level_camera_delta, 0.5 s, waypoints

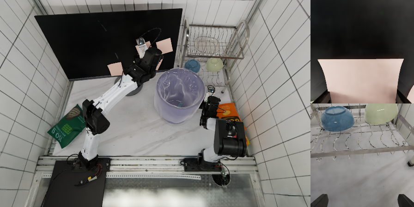R 315 870 527, 13 42 90, 99 1 -15, 93. L -47 622 644, -13 29 95, 95 -23 20, 74. Camera 955, 0 88 48, 100 0 0

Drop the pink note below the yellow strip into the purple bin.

R500500500 L623499356479545522495
